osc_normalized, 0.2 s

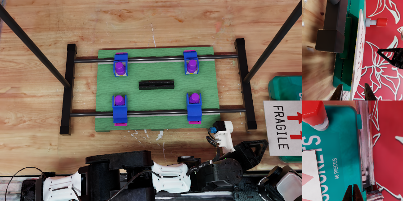R 190 -486 130, 28 -27 -92, -9 -96 25, 3. L 116 -275 68, 48 -85 -24, 11 -21 97, 27. Camera -7 3 846, 32 3 -95, -1 -100 -3

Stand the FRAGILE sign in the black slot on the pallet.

[0.000, 0.000, 0.000, 0.000, 0.000, 0.000, 0.94, 0.000, 0.000, 0.004, 0.000, 0.000, 0.000, 0.40]
